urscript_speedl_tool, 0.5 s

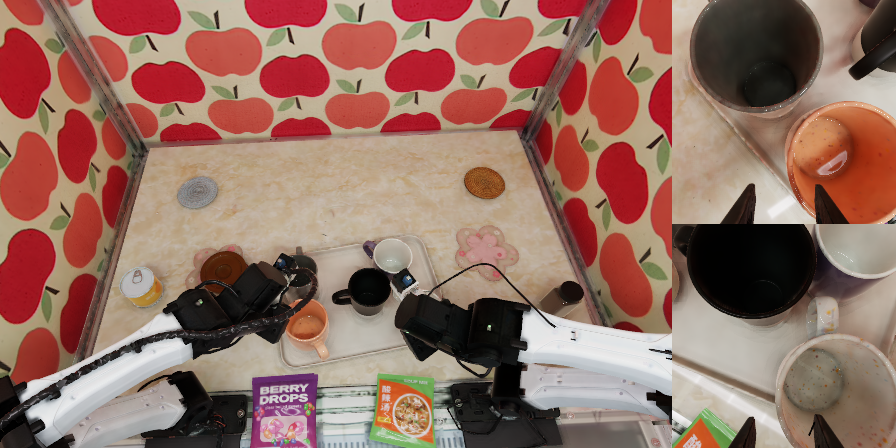R 137 769 270, -24 86 44, 83 -5 56, 36. L -124 773 298, 28 87 41, 86 -3 -51, 36. Camera 890, -1 84 54, 100 2 0

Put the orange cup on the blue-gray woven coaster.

speedl(in_tool([-0.006, -0.002, 0.049, 0.01, 0.00, 0.00]), a=5) # right
rq_move(155) # right
speedl(in_tool([-0.006, 0.002, 0.050, 0.00, 0.00, 0.01]), a=5) # left
rq_move(156) # left
